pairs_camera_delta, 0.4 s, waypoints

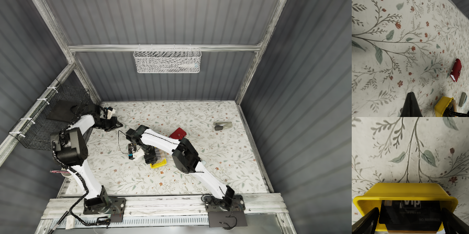R -142 232 884, 13 60 79, -31 -73 61, 84. L -362 55 970, 55 15 82, 80 -38 -47, 0. Camera 886, -1 -63 -78

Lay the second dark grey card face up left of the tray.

R: position x=-9 y=-28 z=-43 rotation rx=-3.9 ry=-8.8 rz=+7.9 grip=-3 | L: position x=+0 y=+0 z=+0 rotation rx=-0.1 ry=+0.0 rz=-0.1
